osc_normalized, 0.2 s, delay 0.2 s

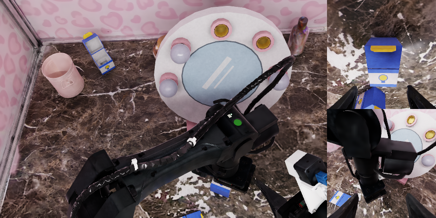R 199 -109 248, 72 60 -34, 64 -76 2, 72. L 240 -13 75, -4 4 -100, -34 -94 -3, 71. Camera 4 1 856, 47 15 -87, 7 -99 -13

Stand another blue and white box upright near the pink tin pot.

[0.000, 0.000, 0.000, 0.000, 0.000, 0.000, -0.56, -0.007, 0.004, -0.085, 0.004, -0.002, -0.001, -0.39]
